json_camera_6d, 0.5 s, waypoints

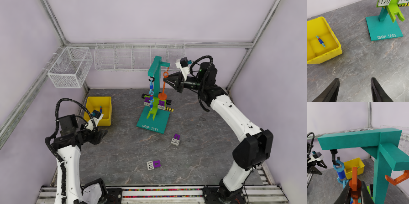R 62 -111 704, -95 -20 24, 31 -67 68, 16. L -268 143 750, 30 -5 95, 90 35 -26, 53. Camera 877, 1 -63 -77
{"right": {"position": [0.062, -0.111, 0.704], "rotation": [-0.026, -0.719, -0.694, 0.309, -0.666, 0.679], "gripper": 0.016}, "left": {"position": [-0.268, 0.143, 0.750], "rotation": [0.324, -0.934, -0.149, 0.899, 0.353, -0.259], "gripper": 0.053}}

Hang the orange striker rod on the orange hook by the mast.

{"right": {"position": [0.068, -0.126, 0.726], "rotation": [-0.038, -0.729, -0.683, 0.305, -0.659, 0.687], "gripper": 0.000}, "left": {"position": [-0.268, 0.143, 0.750], "rotation": [0.324, -0.934, -0.150, 0.899, 0.353, -0.260], "gripper": 0.052}}
